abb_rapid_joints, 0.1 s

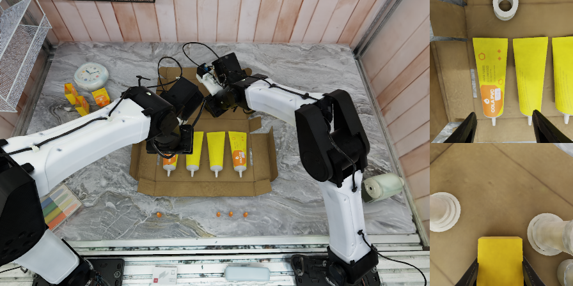R joints 29 133 98 -21 -6 -10, 485 -11 18, 42 36 -83, 65 -76 0, 42. L joints -39 102 76 -54 -7 -37, 298 92 89, 22 -1 -98, -2 -100 1, 62. Camera -5 8 702, 45 -3 -89, -2 -100 3
T_ROB_R: MoveAbsJ [29.5,132.9,97.9,-21.3,-6.1,-9.7], vmax, fine, tool0;
T_ROB_R: g_MoveTo 42.1;
T_ROB_L: MoveAbsJ [-39.0,102.0,76.2,-54.0,-7.4,-36.9], vmax, fine, tool0;
T_ROB_L: g_MoveTo 62.5;

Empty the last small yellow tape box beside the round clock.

T_ROB_R: MoveAbsJ [29.5,132.2,97.7,-18.6,-5.8,-8.6], vmax, fine, tool0;
T_ROB_R: g_MoveTo 40.8;
T_ROB_L: g_MoveTo 62.8;
